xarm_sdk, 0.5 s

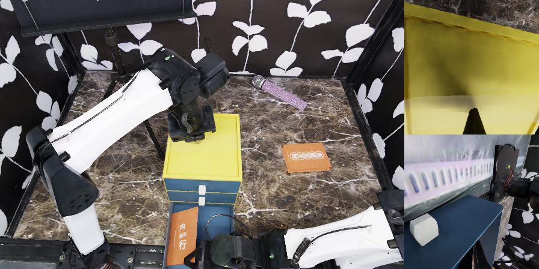R -3 55 66, 4 77 -64, 3 64 77, 4. L 246 49 237, 13 -14 -98, 17 -97 16, 0. Camera -123 23 777, 58 2 -82, 4 -100 1
right.set_servo_cartesian([-3.2, 55.2, 66.1, 129.5, -0.2, 177.2])
right.set_gripper_position(32)
left.set_servo_cartesian([246.3, 48.8, 237.2, 170.9, -6.0, 10.7])
left.set_gripper_position(0)

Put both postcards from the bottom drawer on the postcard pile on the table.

right.set_servo_cartesian([-11.8, 61.2, 114.2, 145.6, 1.4, 177.6])
right.set_gripper_position(0)
left.set_servo_cartesian([236.0, 59.5, 211.0, 174.8, -3.4, 10.3])
